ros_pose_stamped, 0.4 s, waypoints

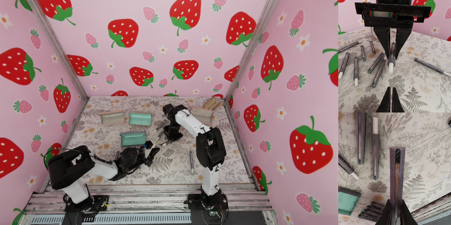R 300 -118 104, -9 13 -99, -81 -59 0, 14. L 241 -41 104, 57 -78 -24, -80 -59 1, 3. Camera -148 -78 893, 65 -3 -76, -2 -100 3
right_pose: {position: {x: 0.3002, y: -0.1179, z: 0.1044}, orientation: {x: -0.888, y: 0.452, z: 0.070, w: 0.038}}
right_gripper: {position: 0.0141}
left_pose: {position: {x: 0.2410, y: -0.0414, z: 0.1043}, orientation: {x: 0.704, y: -0.352, z: 0.548, w: 0.282}}
left_gripper: {position: 0.0034}

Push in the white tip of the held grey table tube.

right_pose: {position: {x: 0.2980, y: -0.1099, z: 0.1051}, orientation: {x: -0.887, y: 0.452, z: 0.079, w: 0.042}}
right_gripper: {position: 0.0000}
left_pose: {position: {x: 0.2439, y: -0.0431, z: 0.1151}, orientation: {x: 0.687, y: -0.348, z: 0.567, w: 0.293}}
left_gripper: {position: 0.0033}
